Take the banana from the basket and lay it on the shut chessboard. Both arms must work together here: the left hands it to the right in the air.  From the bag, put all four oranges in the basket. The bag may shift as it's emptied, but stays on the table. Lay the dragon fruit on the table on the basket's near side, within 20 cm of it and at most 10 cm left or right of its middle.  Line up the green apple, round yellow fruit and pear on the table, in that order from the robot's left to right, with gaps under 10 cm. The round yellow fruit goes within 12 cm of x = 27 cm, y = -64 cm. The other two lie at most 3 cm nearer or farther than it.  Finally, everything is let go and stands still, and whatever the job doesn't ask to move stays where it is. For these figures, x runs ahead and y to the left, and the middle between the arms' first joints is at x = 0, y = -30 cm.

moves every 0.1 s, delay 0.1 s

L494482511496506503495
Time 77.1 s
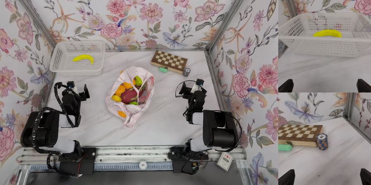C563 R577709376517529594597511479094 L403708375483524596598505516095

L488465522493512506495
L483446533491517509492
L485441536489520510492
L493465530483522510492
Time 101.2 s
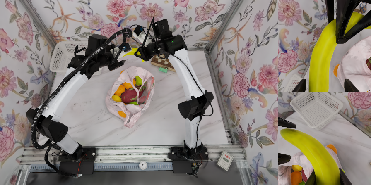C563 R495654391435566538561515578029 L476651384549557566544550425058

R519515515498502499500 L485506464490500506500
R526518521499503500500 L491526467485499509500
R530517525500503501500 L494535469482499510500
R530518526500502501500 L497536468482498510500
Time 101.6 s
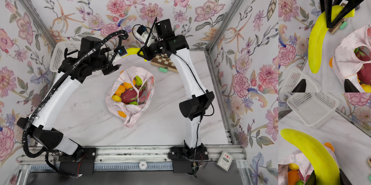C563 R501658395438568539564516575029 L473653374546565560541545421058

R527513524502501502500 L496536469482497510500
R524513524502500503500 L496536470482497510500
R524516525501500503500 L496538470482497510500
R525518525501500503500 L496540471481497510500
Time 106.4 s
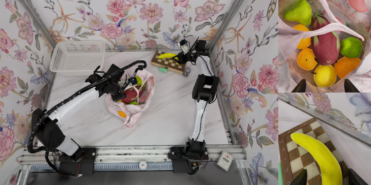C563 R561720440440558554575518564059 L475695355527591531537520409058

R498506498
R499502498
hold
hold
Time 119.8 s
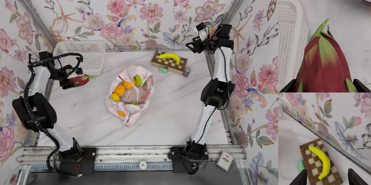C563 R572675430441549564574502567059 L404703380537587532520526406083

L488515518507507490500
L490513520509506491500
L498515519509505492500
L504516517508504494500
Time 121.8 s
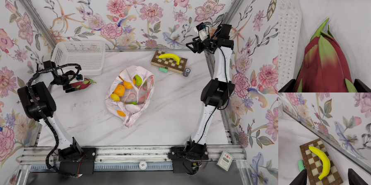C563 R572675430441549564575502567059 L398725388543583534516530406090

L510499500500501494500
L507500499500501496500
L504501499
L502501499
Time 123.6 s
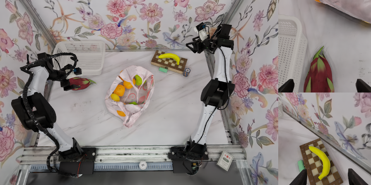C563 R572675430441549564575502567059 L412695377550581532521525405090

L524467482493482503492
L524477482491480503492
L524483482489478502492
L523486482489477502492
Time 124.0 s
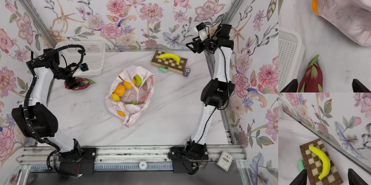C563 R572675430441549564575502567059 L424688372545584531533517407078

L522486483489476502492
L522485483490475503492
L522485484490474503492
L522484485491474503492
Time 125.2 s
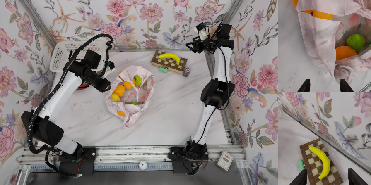C563 R572675430441549564575502567059 L458684357526594522580492440043

L520476496504470502492
L520477497503470502492
L520481498502470503493
L520485497501470504500
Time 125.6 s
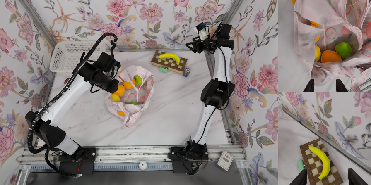C563 R572675430441549564575502567059 L469679353521595525591491459031

L519486496501470504500
L518491496502471504500
L516497496502471504500
L508509499501476505500
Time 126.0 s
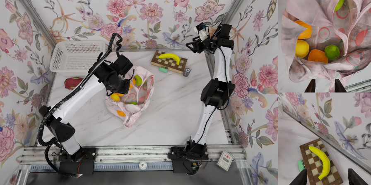C563 R572675430441549564575502567059 L480680349512596525598492481030

L502517503502481506500
L495523507503487506500
L492528509503491506500
L493530512504494505500
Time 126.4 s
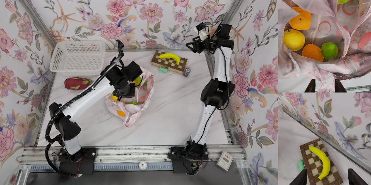C563 R572675430441549564575502567059 L481689347504598520600497495030

L497529514505496503500
L498529516506497502500
L499530516506498502500
L499530516506499502500
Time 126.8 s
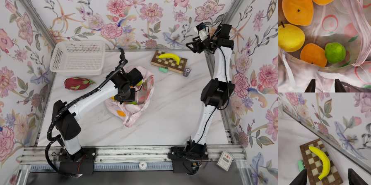C563 R572675430441549564575502567059 L480701346501599517600500497030

L500530516506499501500
L498529520508499501500
L497527523509500500500
L494518532512501500540
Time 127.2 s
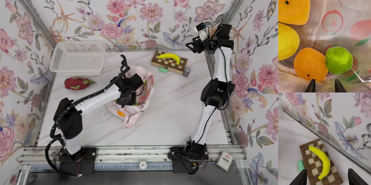C563 R572675430441549564575502567059 L480711346500599516600501497030

L492509538514502500540
L491502540515503500526
L492498533514503501506
L492495529514503502500
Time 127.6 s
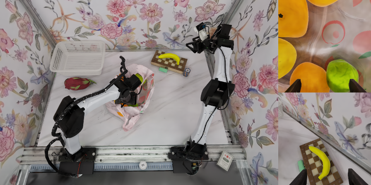C563 R572675430441549564575502567059 L480717353503598522600498495074

L492493528514504502500
L491491528515503502500
L491489528515503502500
L491487527515503502500
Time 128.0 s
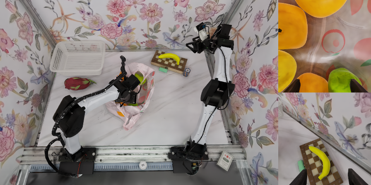C563 R572675430441549564575502567059 L479719356504596526600498491075

L492484527515503501500
L492483527515502501500
L492481524514501501500
L493480521513500501500
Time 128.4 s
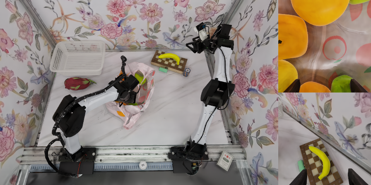C563 R572675430441549564575502567059 L479721359505595531599499487075

L492479518511499501500
L492479517511499501500
L492479516510499501500
L492479516510498501500
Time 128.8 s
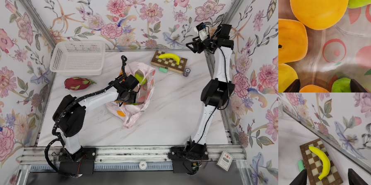C563 R572675430441549564575502567059 L479720360505594533599499486075

L493481514509498500500
L495487510506499500500
L497494506503500501500
L499500502
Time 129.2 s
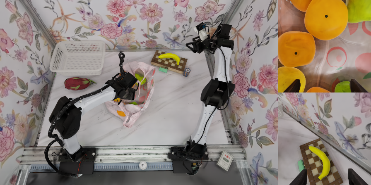C563 R572675430441549564575502567059 L477715364505591541599500487075

L500502500
L501502499
L501502499
L501502499
L501502499
L501502499
L501502499
L501502499
L501502499
L501502500
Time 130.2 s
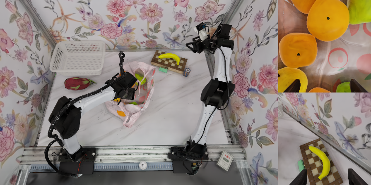C563 R572675430441549564575502567059 L477715364504591541599501487075

hold
L501502500
hold
hold
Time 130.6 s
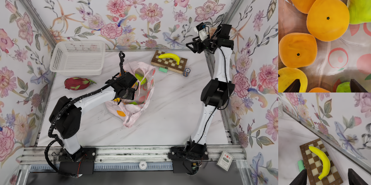C563 R572675430441549564575502567059 L477715364504591541599501487075

hold
hold
L502500510501503499517
L504501521503506499517
L505500531504508498509
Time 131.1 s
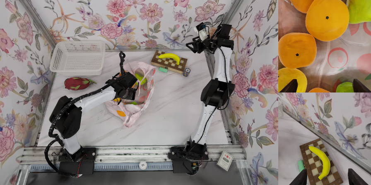C563 R572675430441549564575502567059 L477716365505591540599501485087

L507499536506510498500
L509497537506511497500
L511496537507512497500
L511498536506512497500
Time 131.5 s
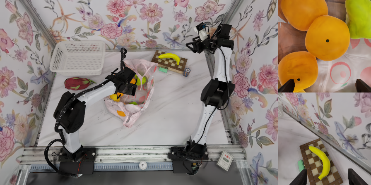C563 R572675430441549564575502567059 L478717376509590542597501477091

L510501535506511498500
L510506529505509498500
L509510523505507498500
L509511518504505498500
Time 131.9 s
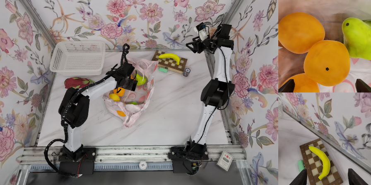C563 R572675430441549564575502567059 L480720384513589543595501469091

L508510516504503498500
L507507515504502497500
L506502513504501497500
L505500512504501497500
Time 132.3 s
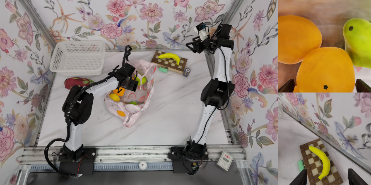C563 R572675430441549564575502567059 L481725386514589543594501467091

L505500512503501498500
L505502512503500498500
L505504512503500498500
L504505510503500498500
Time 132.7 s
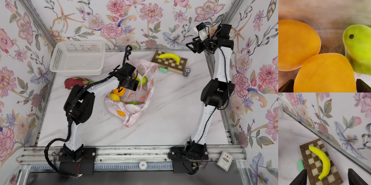C563 R572675430441549564575502567059 L482726388514589543594501467091

L503502509503500498500
L502499509503500498500
L502497508503500498495
L502497508503500498495
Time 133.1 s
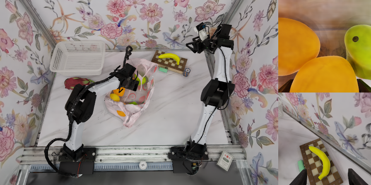C563 R572675430441549564575502567059 L482727388514589544594501467090

L502497507503500498492
L502497507503500498492
L502498506502500498492
L501499504501500499492
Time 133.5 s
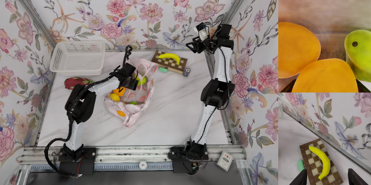C563 R572675430441549564575502567059 L482727389515588545594500467078

L501500502500500500492
L501500500500501500492
L501500500500500500492
L500500499500500500492
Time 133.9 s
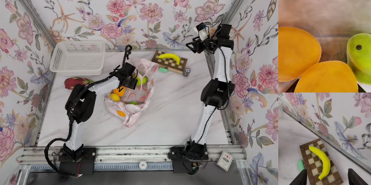C563 R572675430441549564575502567059 L482727390516588546594500467068

L500500499500500500492
L500500499500500500492
L500500499500500500495
L500500499500500500495
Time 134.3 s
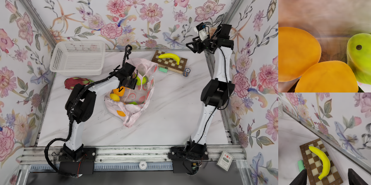C563 R572675430441549564575502567059 L483727390516588546594500467066

L500500499500500500506
hold
hold
hold
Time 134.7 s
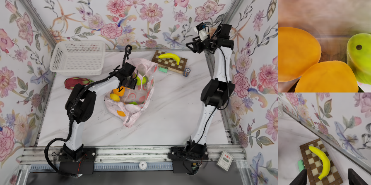C563 R572675430441549564575502567059 L483727390516587546594500467066

R494500495498501499495 L498487493
R488500490497503499495 L496473488500499500500
R484497486496504499492 L494460482
R477484482498505498492 L491458473499493500500
R472473481501506497492 L489462466499487500500
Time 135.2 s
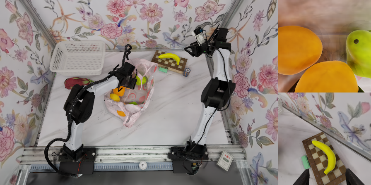C563 R569681425443555560576509564048 L481721388516588546595500468066

R471473479501507497492 L487475458498483501500
R472476480500508498492 L485487454496481502500
R473481480498509498492 L486490451493482503500
R472487478496510498492 L487487451492483503500
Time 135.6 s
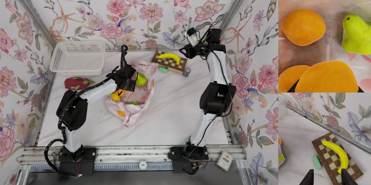C563 R558676417446558561579510560037 L480716376509589544598499482066

R471489475495510498493 L489483450492484503500
R478488481497509498500 L488485458493487503500
R481486483498509498500 L487481459493490503500
R483487484498510498500 L486478459492491504500
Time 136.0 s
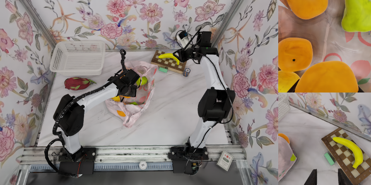C563 R548676410451564560583512555030 L481713365505592539600498491066

R483490483497509499500 L487465464495493503500
R482489484497508499500 L489453471498495503500
R485489485498507499500 L491443479501496501500
R492491488498507499500 L490451486503497501500
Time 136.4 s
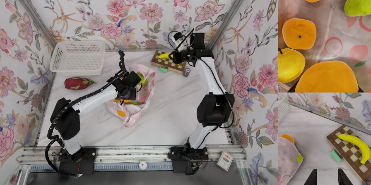C563 R541675405455567560586513550030 L480704357503594535600499496066

R492493487498506499500 L488453485502497502500
R490493486497506499500 L486454485501498503500
R486493483497506499500 L487448485501498503500
R488492485498505499500 L487456487501498503500
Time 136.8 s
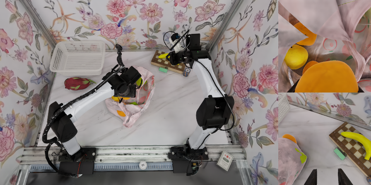C563 R537675402458569559588514546030 L480691356504593537600497496066

R489492485498506499500 L485457485501498503500
R490492485497506499500 L483457484500498504500
R488494483496506499500 L483450484501499503500
R490494485497505499500 L485459487501499503500
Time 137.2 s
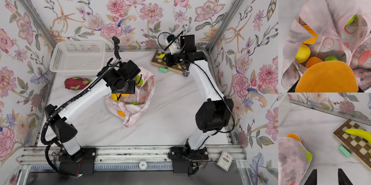C563 R533674398460571558589514543030 L480680355506592538600495497066

R487493482497507499500 L476474496500498505500
R484493478496508499500 L468485505499498507500
R476493472494509499500 L462490516500499507500
R472492469493510499500 L458492525502499506500
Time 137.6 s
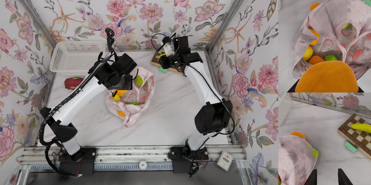C563 R525674392463574556591516539030 L475669356506591541600494498066

R473493468493511498500 L459496528502500505500
R483493476495511498500 L471496519502502504500
R484490478495511498500 L474495520503503503500
R483487477496512499500 L474495522503503502500
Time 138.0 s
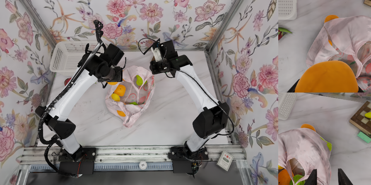C563 R515675383467580551592517534030 L464669365502590543600497501066

R477484475496513499500 L469495527504502502500
R481487479497510499500 L474495522503502501500
R481490479496511499500 L476496523503503501500
R482495479494512498500 L477496525503503501500
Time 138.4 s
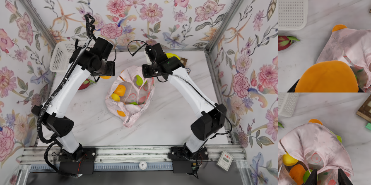C563 R506673375470582549594518528030 L455667373501589546600498501066

R477498476493513497500 L472495530504502501500
R480501481494511497500 L478495526504502501500
R481505480493511497500 L479494526504503501500
R482505480492512496500 L479493527505503500500
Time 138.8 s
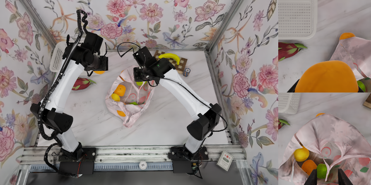C563 R496672366474586545596519520030 L446668382500588548600499501066

R478503478493513496500 L474493533505502500500
R482502481494511496500 L477494527504502500500
R483507478493511496500 L478498527504502501500
R483509479493512495500 L479502526504503501500
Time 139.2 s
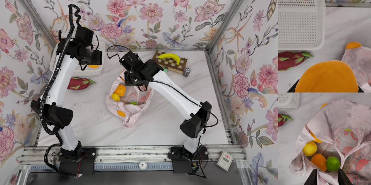C563 R486672359478589540597519512030 L437667391500586551600499502066

R479510477492512494500 L475504531505502500500
R484509481494510494500 L479502527505502500500
R494521484493509492500 L480506527506502500500
R504532489493508489500 L481509527506503500500
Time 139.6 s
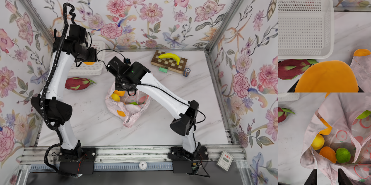C563 R478675352482592534598517504030 L429671399499585553600499502066

R506540493493507488500 L478515530506502500500
R505538496494506488500 L481517525504502500500
R507540498495504488500 L483522524503502500500
R507538499496503489500 L486522522503502500500
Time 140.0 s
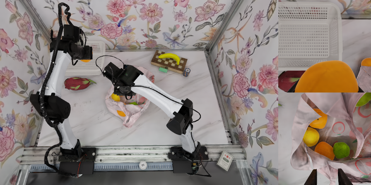C563 R478683350490595528599511498030 L422674405500583556600499502066

R509540500496502489500 L484523524504502500500
R507541502497501490500 L481525525504501500500
R506543504497501492500 L480525525504501500500
R505543504498501493500 L480525525504501500500
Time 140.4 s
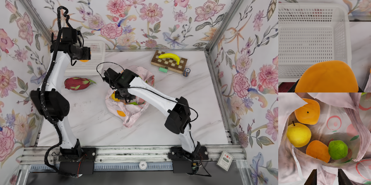C563 R480696349499598522600502497030 L416683412500581558600499502066

R503542505499501495500 L480523525504501500500
R501542506500500497500 L480523525504501500500
R497538514503501498500 L479523524504502501500
R494534522505502498500 L479523524504502501500
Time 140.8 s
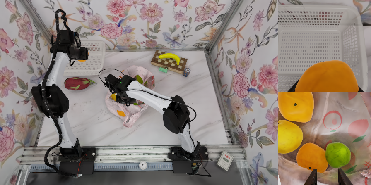C563 R481708349502598520600499497030 L409690419499580560600499502066

R493524533510505498540 L478522524504502500500
R497518540513508496540 L478522524504501500500
R500509545517511495525 L477520524505501500500
R501503548520513495505 L477515526506501500500
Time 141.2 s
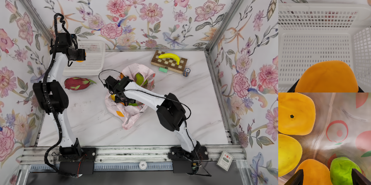C563 R478715355503597526600499493070 L402698424499579561600499502066

R502500549522515495500 L477510528507502500500
R504499549523516494500 L477507529508502500500
R506499537517513495500 L477508528508502501500
R508498524512509495500 L477510527507501501500
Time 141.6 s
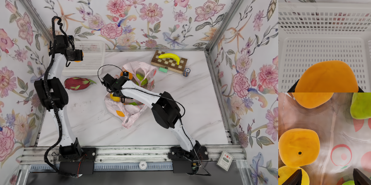C563 R476717369509590543598500480074 L393706431499577563600499503066

R509497514507505496500 L478512527507501500500
R507496511506504496500 L479513527507502500500
R506497509505503497500 L482516526506502500500
R506498509504503497500 L486517524505502500500
